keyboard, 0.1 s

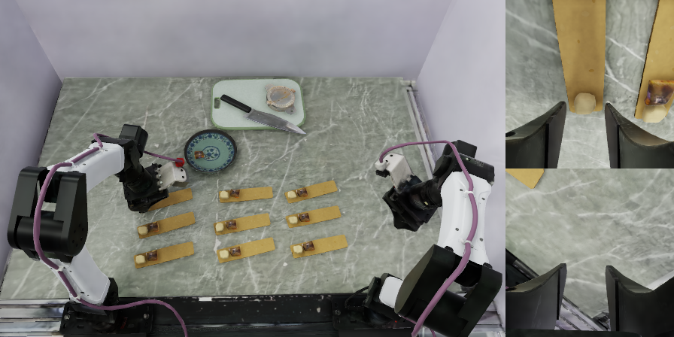R 366 826 377, -30 92 24, 65 1 76, 40. L -260 932 459, 23 97 6, 29 -1 -96, 40. Camera 955, 2 85 52, 100 -3 0

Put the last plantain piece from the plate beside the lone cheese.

R> x1 L> d2 r12 w3 l1 x1
